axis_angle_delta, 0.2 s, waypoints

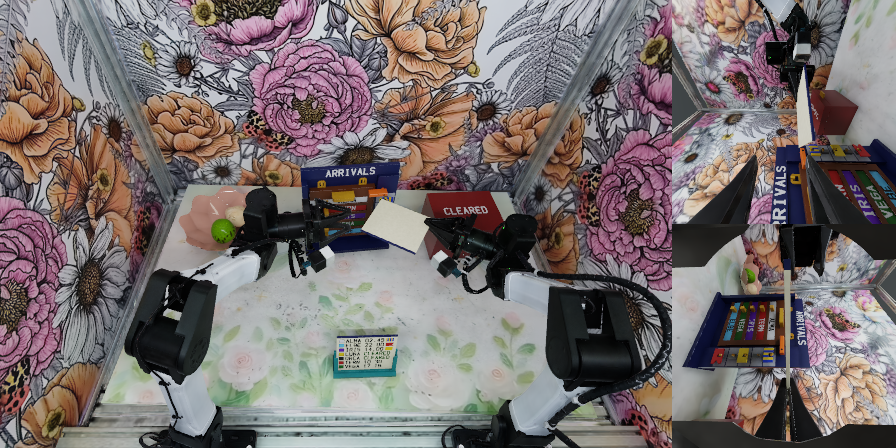R 415 -176 241, 50 87 0, 0 0 100, 3. L 388 24 279, 17 -99 0, 1 0 -100, 46. Camera -140 58 887, 65 -2 -76, -1 -100 2

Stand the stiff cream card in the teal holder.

right position: 0.0 0.0 0.1; rotation: -0.35 -0.74 -0.57 0.3; gripper: 0.0
left position: 0.2 -1.2 -3.2; rotation: -0.26 -0.20 0.95 1.1; gripper: 4.6
